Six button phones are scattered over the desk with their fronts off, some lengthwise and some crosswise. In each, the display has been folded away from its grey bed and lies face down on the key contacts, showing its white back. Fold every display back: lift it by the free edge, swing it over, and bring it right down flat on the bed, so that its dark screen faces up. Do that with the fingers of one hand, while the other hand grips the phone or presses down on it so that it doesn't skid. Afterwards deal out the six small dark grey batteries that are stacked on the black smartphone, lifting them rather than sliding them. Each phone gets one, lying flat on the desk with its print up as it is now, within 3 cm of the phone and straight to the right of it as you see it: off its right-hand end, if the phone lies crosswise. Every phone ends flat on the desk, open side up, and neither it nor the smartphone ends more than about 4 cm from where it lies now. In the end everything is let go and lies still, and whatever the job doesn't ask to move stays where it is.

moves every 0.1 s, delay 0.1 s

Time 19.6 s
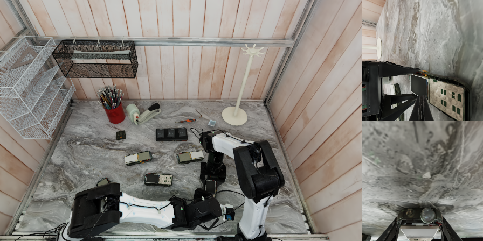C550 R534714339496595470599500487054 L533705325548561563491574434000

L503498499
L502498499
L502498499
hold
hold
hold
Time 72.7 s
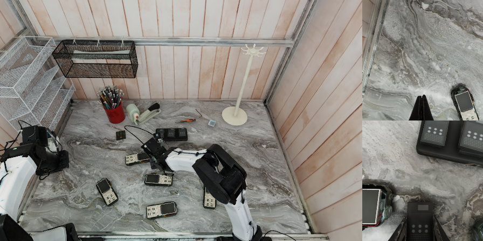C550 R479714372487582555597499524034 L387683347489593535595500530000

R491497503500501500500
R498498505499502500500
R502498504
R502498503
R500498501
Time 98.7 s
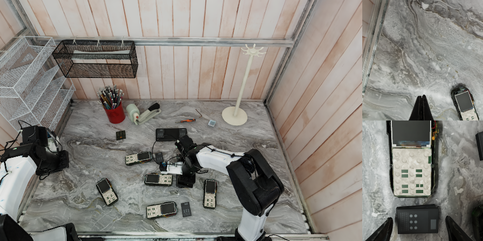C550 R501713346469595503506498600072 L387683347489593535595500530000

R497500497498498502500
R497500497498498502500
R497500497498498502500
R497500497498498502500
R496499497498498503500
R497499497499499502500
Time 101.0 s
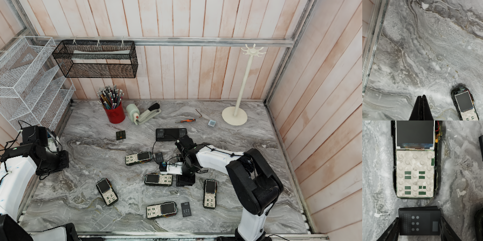C550 R501713345467594501504500600053 L387683347489593535595500530000

R493465498506495504500
R486474493501492503500
R479485486497490502500
R466490482496486501500
R457494480497483500500
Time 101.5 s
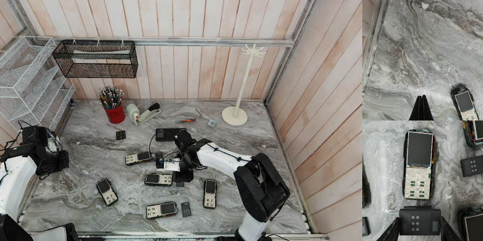C550 R496703345463593503498496600053 L387683347489593535595500530000

R447496479498479500500
R443495479500478500500
R441497480500477500500
R441499480500477500500
R442502480500477500500
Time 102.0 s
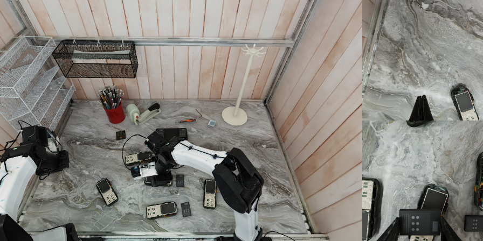C550 R472701339462592492470496595053 L387683347489593535595500530000

R444503479500476499500
R449506479500477499500
R453508479500478499500
R466513482499482498500
R475518485499486497500
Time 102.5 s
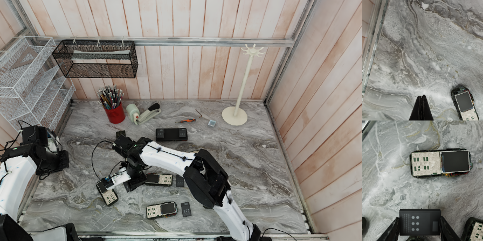C550 R447702334463592484445492583053 L387683347489593535595500530000

R489521488498491496500
R497523491497494495500
R501523495498498493500
R500522498499501493500
R498519496500501494500
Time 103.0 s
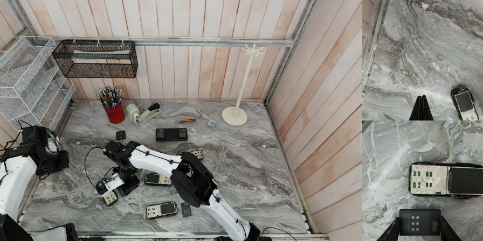C550 R442709332468593479437496578053 L387683347489593535595500530000

R497517492500501494500
R500512497500502495500
R503509504500503496500
R505507506500504496500
R505506505500503497500
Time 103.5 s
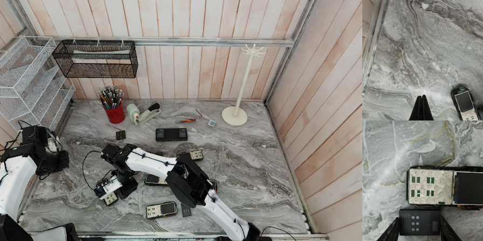C550 R440713331471593479437498578053 L387683347489593535595500530000

R504506504501503497500
R505507503501502497500
R504507502500502497500
R504507502500502497500
R504506502500502497500
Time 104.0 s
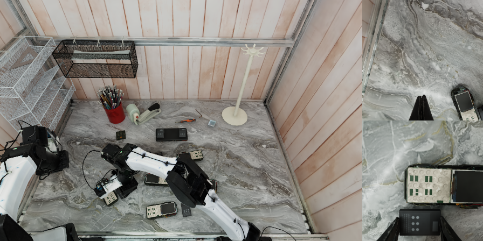C550 R440713331471593479438498578053 L387683347489593535595500530000

R504505501500501497500
R503503501
hold
hold
R499498500
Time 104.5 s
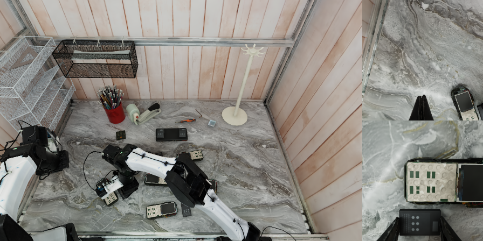C550 R442715332474594479439500579053 L387683347489593535595500530000

R499498500
hold
hold
R499499500500500501515
R499500500500500501515
R499500500500500501509
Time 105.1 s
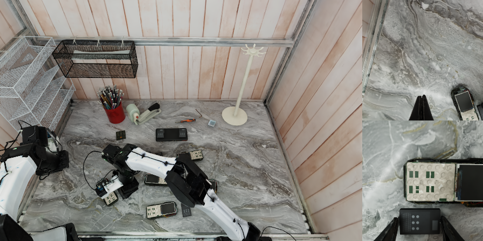C550 R441715332474594479439500579063 L387683347489593535595500530000

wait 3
R499485500501500503500
R497470501503500505500
R498463501503501506500
R498456502503501506500
R503460510503508507500
R507469517503515507500
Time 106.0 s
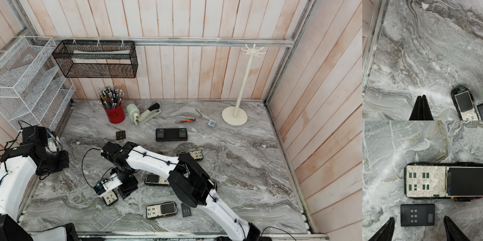C550 R441709332470594481439497580068 L387683347489593535595500530000

R516475535503529509500
R518477551504541511500
R519475568505553514495
R517471578507560517495
R517471582508564519493
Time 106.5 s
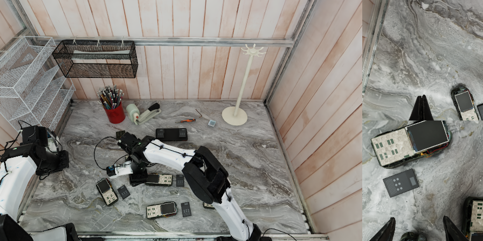C550 R452706346462592496478495597064 L387683347489593535595500530000

R518471583508566519495
R517477587507568518494
R517484590506569516500
R523488586506569514500
R528494583504569512500
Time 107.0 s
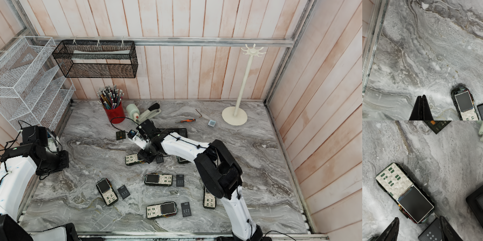C550 R463703375462586534557493582055 L387683347489593535595500530000

R530498575504565511500
R532499570505562510500
R527503554504550507500
R523508539504540505500
R517513522502527501500
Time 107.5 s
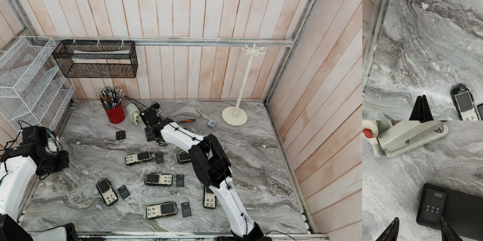C550 R473705402486582555597501523055 L387683347489593535595500530000

R511514512501517499500
R506511507501510498500
R504507506502506498500
R502502506503504498500
R501499507503503498500
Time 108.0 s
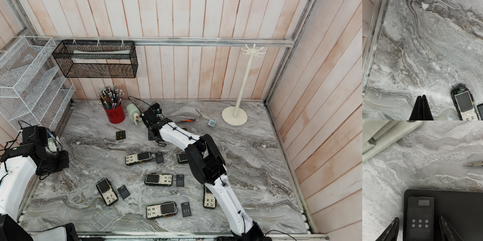C550 R476712405496584554600501506055 L387683347489593535595500530000

R501499507503502498500
R501499506503502498500
R502499505503502498500
R502499505503502498500
R502499505503502498500
